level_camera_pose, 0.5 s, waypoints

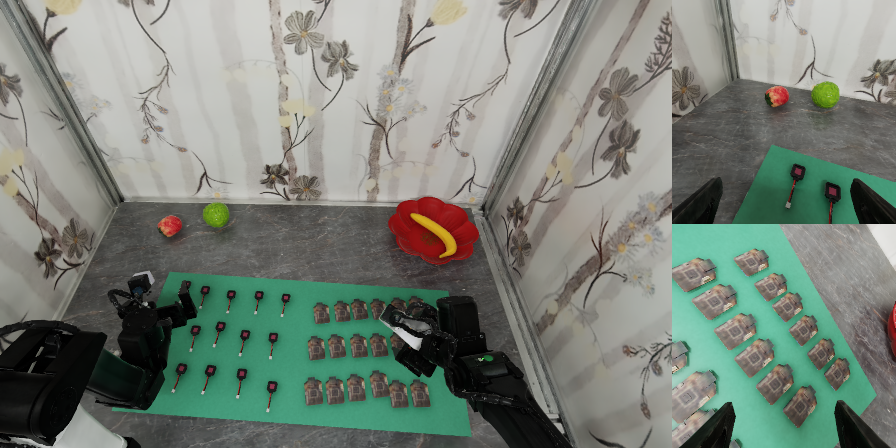R 176 751 365, -34 74 58, 54 -35 77, 70. L -363 763 468, -23 20 95, 97 -8 25, 95. Camera 874, 3 74 67, 100 -4 0
R544688341466574558554465577070 L409691367477520595597492525095

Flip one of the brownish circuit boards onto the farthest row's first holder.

R533701329488598514504487599069
